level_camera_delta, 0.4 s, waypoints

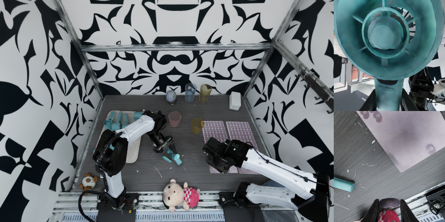R 236 752 266, -1 97 23, 82 14 -56, 27. L 32 722 290, 63 54 -56, 69 -5 72, 31. Camera 887, 0 78 62, 100 0 0

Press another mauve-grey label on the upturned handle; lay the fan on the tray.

R450464500516443492493 L500500500500500500487
